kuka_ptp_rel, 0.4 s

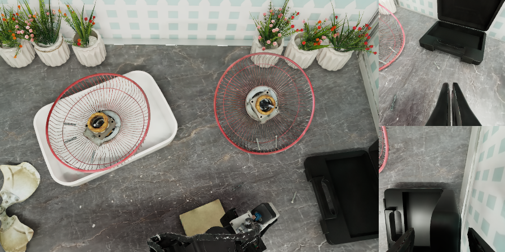R joints -31 107 100 -69 -10 -38, 362 -488 183, 31 2 -95, 12 -99 2, 65. L joints -70 112 53 45 -5 -3, 202 -188 128, 42 -87 -27, -90 -44 4, 3. Camera 72 1 867, 43 -3 -90, -2 -100 2

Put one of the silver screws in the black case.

R: PTP_REL {A1 -0.01, A2 -0.03, A3 -0.05, A4 0.06, A5 -0.01, A6 -0.03}
R: GRIP(64.7)
L: GRIP(2.0)
